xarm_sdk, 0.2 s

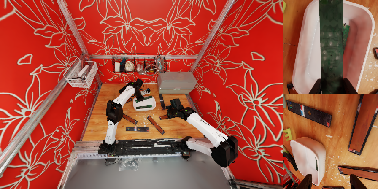R 269 -185 143, 50 20 -84, -83 -17 -54, 54. L 407 41 140, 12 -33 -93, -94 -33 -1, 30. Camera -106 68 851, 63 -3 -78, -3 -100 2
right.set_servo_cartesian([269.4, -184.7, 142.6, -147.4, 4.9, -75.5])
right.set_gripper_position(494)
left.set_servo_cartesian([407.2, 41.2, 140.0, -179.5, -20.8, -71.0])
left.set_gripper_position(272)

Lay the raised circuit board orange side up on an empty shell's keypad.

right.set_servo_cartesian([279.8, -131.0, 185.2, -126.9, 14.7, -67.0])
right.set_gripper_position(492)
left.set_servo_cartesian([371.2, 47.6, 191.2, -179.9, -20.2, -55.4])
left.set_gripper_position(172)
